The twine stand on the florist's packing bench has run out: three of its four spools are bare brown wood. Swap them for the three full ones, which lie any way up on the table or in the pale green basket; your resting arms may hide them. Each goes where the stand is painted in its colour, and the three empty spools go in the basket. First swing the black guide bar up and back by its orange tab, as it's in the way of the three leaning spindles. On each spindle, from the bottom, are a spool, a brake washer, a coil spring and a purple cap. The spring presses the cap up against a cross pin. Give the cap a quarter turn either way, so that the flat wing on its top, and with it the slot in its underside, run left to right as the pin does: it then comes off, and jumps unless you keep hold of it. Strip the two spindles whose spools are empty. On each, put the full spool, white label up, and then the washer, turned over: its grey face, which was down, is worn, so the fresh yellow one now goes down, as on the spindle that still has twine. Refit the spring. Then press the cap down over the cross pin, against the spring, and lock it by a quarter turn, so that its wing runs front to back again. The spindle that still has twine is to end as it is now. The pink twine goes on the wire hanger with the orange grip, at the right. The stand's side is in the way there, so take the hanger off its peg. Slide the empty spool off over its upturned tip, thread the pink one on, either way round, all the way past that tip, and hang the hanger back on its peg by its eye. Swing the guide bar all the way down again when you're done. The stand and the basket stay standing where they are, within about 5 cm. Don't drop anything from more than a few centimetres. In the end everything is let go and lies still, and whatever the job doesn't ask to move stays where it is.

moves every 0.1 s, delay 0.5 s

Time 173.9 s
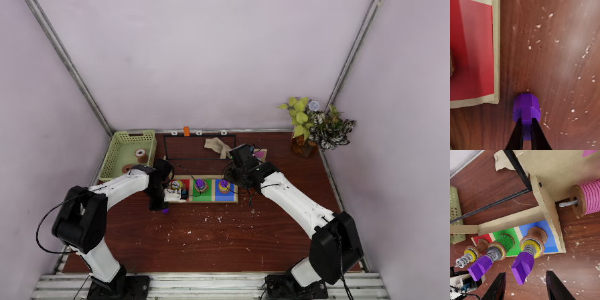C551 R502681363472582550590540483042 L433717347499600502514502401008

R510514490493496481500
R515515494495499486500
R515511496497500491500
R513508497498501493500
R511509497498501494500
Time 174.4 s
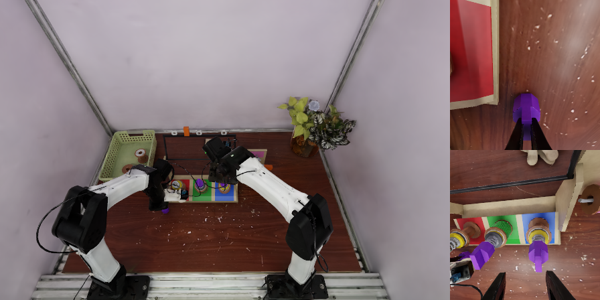C551 R493680360488591539599515497042 L433717347499600502514502401008

R510509498498501494500
R510510499499501495500
R510512500499502495500
R510513500499502495500
R509511501499502495500
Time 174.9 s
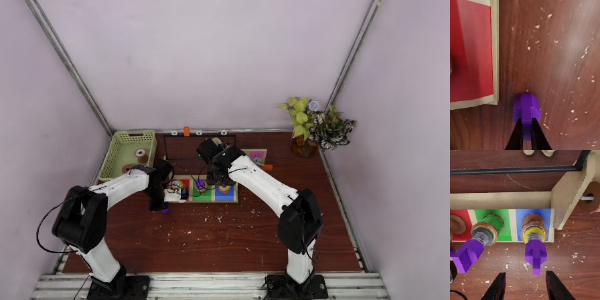C551 R493683359495593536600505501042 L433717347499600501514502401008

R508510501499502496500
R509508500499502495500
R510506499499502495500
R509505498499501495500
R509505498498501495500
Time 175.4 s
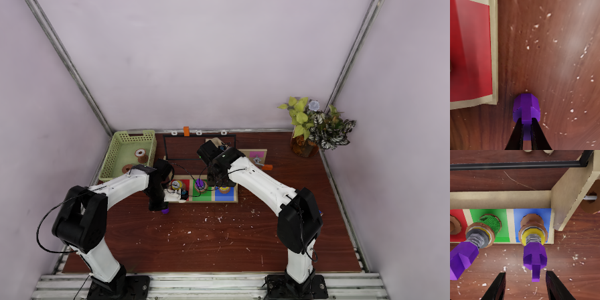C551 R493686359496593535600504501042 L433717347499600501514501401008

R510505497498502495500
R509504497498502496500
R507502497498501497500
R505501497
R503501498
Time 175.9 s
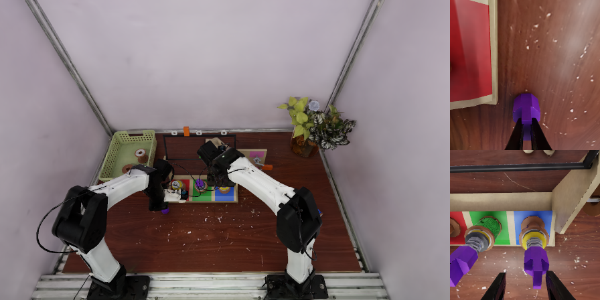C551 R493688360496593536600504501042 L433717347499600501514501401008

hold
hold
hold
hold
R500502500
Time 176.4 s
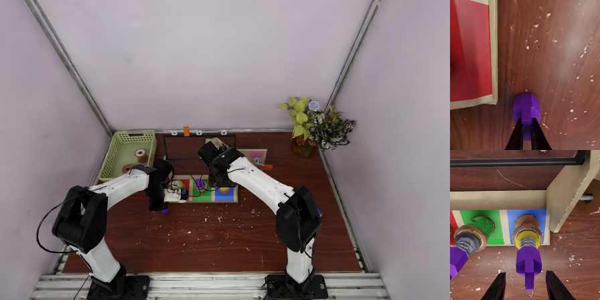C551 R495689360500594534600500500042 L433717347499600501514501401008

R501503500
R501505500
R500504502
R498501503
R497498503
R496497503502500502460
R497497502502500502460
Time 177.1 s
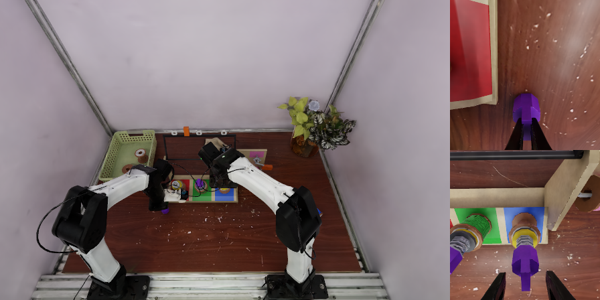C551 R496690359501594533600499500042 L433717347499600501514501401008

R497497502502500501480
R499498501501500500493
R499497501501500500493
R499498501501500500493
R499498501
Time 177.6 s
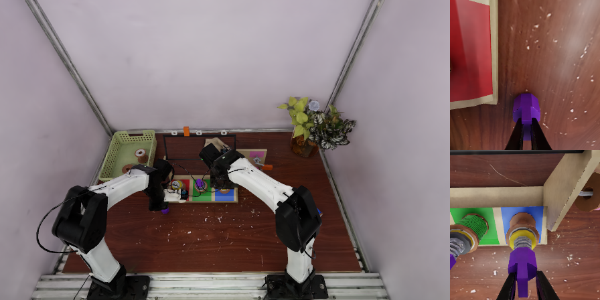C551 R497691359501594533600499499014 L433717347499600501514501401008

R499499502
R499499501501479492493
R500499501501458485493
R499499501501440478493
R499499501501431475493
R498499501501426473493
R498499501501424473493
R498500501500423472493
R497500500500423472493
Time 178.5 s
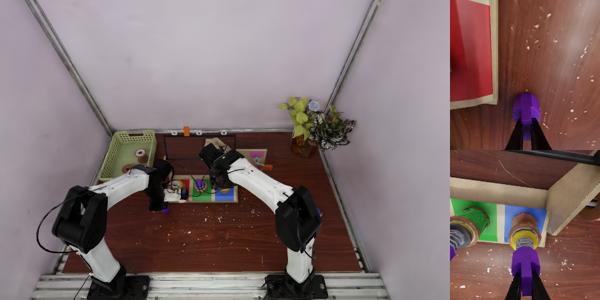C551 R497691359501594533598492520008 L433717347499600501514501401008

R497500500499443480493
R497500499499464488493
R497500498499481495493
R497501498499490498493
R495499496499493500493
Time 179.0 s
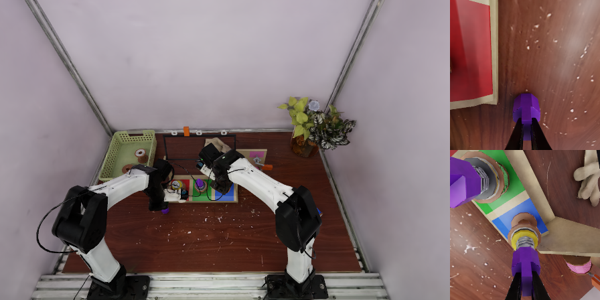C551 R498691360502594535542467585008 L433717347499600501514501401008

R494497495498495501493
R495496495498497501493
R496494495
R496492494
R496491494
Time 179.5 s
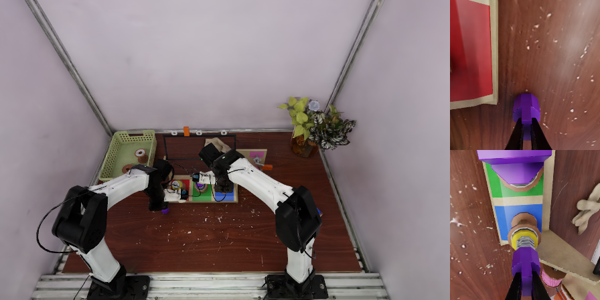C551 R498691360502593536503464593008 L433717347499600501514501401008

R496493494
R496494495
R496495495
R496495495
R496495495
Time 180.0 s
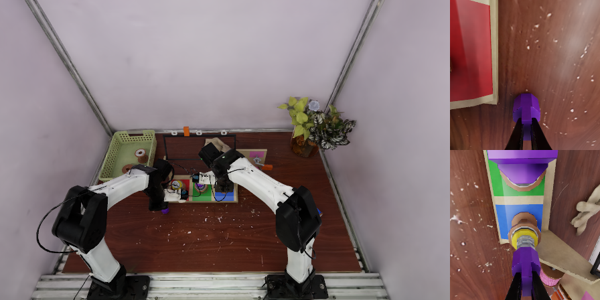C551 R498690360502593536500464593008 L433717347499600501514501401008

R496495495
R496495496
R496495497
R497496498
R498498498
R498498498
R498498498
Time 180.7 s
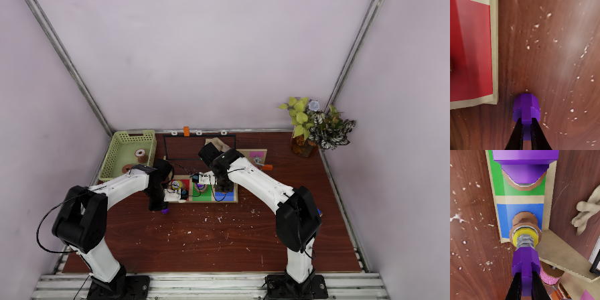C551 R498689360502594535500465594008 L433717347499600501514501401008

R498498499
R498498499
R498498499
R498498499
R498499499
R498499499
R498500499
R498500499
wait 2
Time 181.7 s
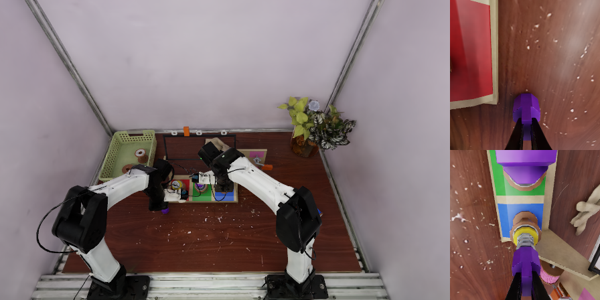C551 R498689359502594535500465594008 L433717347499600501514501401008

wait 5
R499492497 L500502500
R500485494 L500505500
R507483490495502501493 L500505500
R520487488492505499493 L500504500
R534504487486509496493 L500503500501500500532
R543520484483511495493 L500503500501500500532
R541535486484510494493 L500503500501500500524
R535546486486508494493 L500503499
R528546490489506494493 L500503498
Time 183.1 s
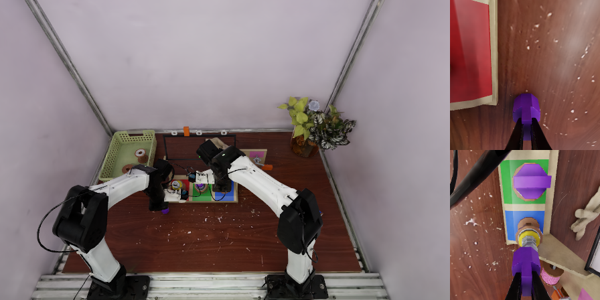C551 R495684356495595531500469595008 L433718347499600501514501401008

R523546495492506495493 L500494498
R522546500494506496493 L500484499
R521545501495505495493 L500479499
R521548502496505495493 L503465498502498499510
R519551504497504495493 L504455495505496498510
